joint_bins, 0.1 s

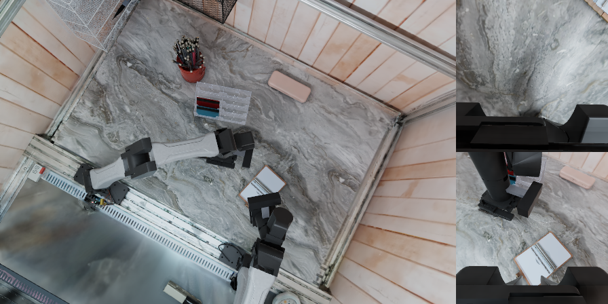R joints 6 47 38 -42 -22 -24, 203 -235 119, 54 44 -72, 63 -78 -1, 31. L joints -48 140 121 -73 1 26, 294 1 22, -5 2 -100, -96 -28 4, 51. Camera 188 -124 1182, 12 6 -99, 47 -88 0

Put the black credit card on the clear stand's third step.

128 128 128 128 128 128 104 128 128 128 128 127 128 154
